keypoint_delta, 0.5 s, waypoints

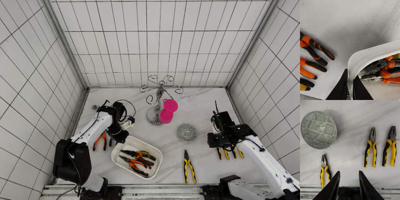R 322 748 344, 0 96 29, 100 0 0, 40. L -156 774 365, 16 98 -9, 77 -18 -61, 10. Camera 884, -1 76 65, 100 1 0

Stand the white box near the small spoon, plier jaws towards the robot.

R500500500496500500505500500 L440503541504501549511497521
